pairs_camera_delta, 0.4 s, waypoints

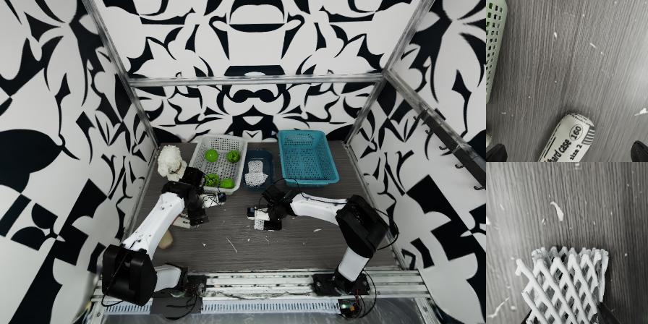R 102 275 914, -31 58 75, 8 -77 63, 42. L -166 195 841, 14 44 89, 24 86 -46, 92. Camera 907, 0 -63 -78

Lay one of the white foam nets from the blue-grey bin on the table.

R: position x=+0 y=+0 z=+0 rotation rx=+0.2 ry=+0.0 rz=+0.0 | L: position x=+12 y=+13 z=-16 rotation rx=-7.3 ry=+2.2 rz=+13.1
